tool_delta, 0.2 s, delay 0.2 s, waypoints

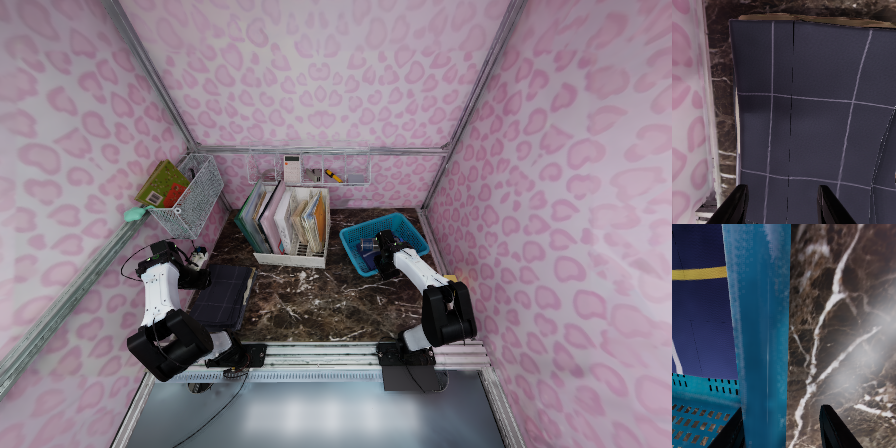R 194 802 412, 2 98 22, 37 19 -91, 46. L -505 731 329, -8 97 23, 100 8 1, 45. Camera 884, -1 76 64, 100 1 0

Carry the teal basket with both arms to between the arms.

R501492495504500500501 L500503500500500501501
